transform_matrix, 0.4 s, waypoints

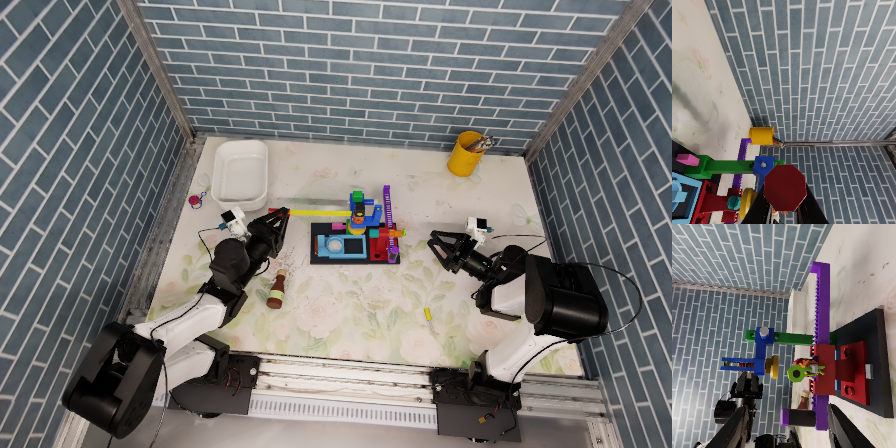R 328 -204 131, 55 84 -4, 9 -10 -99, 55. L 323 174 206, 91 -42 -3, 2 -4 100, 18. Camera -107 35 911, 51 2 -86, 7 -100 2
right matrix: 0.833 0.088 0.546 0.328 -0.537 -0.104 0.837 -0.204 0.131 -0.991 -0.039 0.131; gripper: 0.055
left matrix: 0.417 0.015 0.909 0.323 0.909 -0.041 -0.416 0.174 0.031 0.999 -0.031 0.206; gripper: 0.018

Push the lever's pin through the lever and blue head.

right matrix: 0.834 0.087 0.545 0.327 -0.537 -0.104 0.837 -0.204 0.129 -0.991 -0.040 0.131
left matrix: 0.414 -0.031 0.910 0.322 0.909 -0.031 -0.415 0.175 0.041 0.999 0.015 0.219; gripper: 0.003
